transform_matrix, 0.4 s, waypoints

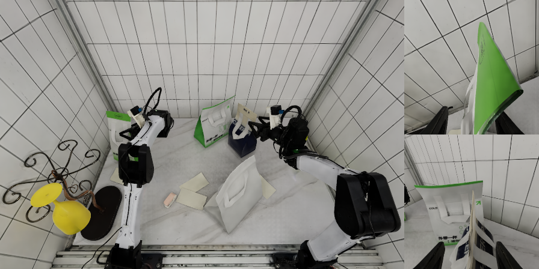R 494 -178 245, 81 57 -13, 56 -82 -10, 61. L 482 403 193, 12 98 -13, 91 -16 -38, 51. Camera -50 59 803, 64 0 -77, 0 -100 0
right matrix: 0.167 0.562 0.810 0.494 -0.008 -0.821 0.571 -0.178 0.986 -0.102 -0.133 0.245; gripper: 0.061
left matrix: 0.394 0.911 0.117 0.482 0.078 -0.160 0.984 0.403 0.916 -0.379 -0.134 0.193; gripper: 0.051

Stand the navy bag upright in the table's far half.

right matrix: 0.160 0.550 0.820 0.525 -0.014 -0.829 0.559 -0.159 0.987 -0.101 -0.125 0.246; gripper: 0.060
left matrix: 0.397 0.903 0.162 0.477 0.061 -0.202 0.977 0.380 0.916 -0.378 -0.135 0.203; gripper: 0.054
